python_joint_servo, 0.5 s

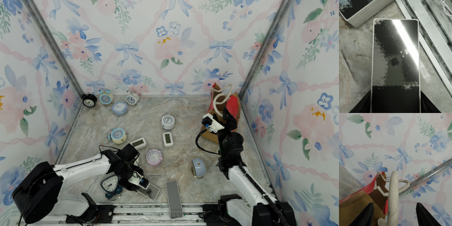R joints 6 60 25 43 6 -57, 363 -288 284, 99 -1 13, -11 -55 83, 60. L joints -40 80 38 -39 27 76, 121 98 32, -21 -44 -88, -88 48 -3, 58. Camera -115 -43 877, 63 -1 -78, -1 -100 1
right.servo_j([0.098, 1.045, 0.436, 0.744, 0.101, -1.003])
right.gripper.move(0.060)
left.servo_j([-0.706, 1.393, 0.655, -0.679, 0.474, 1.335])
left.gripper.move(0.058)

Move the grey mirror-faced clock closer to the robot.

left.servo_j([-0.714, 1.450, 0.636, -0.642, 0.501, 1.346])
left.gripper.move(0.045)
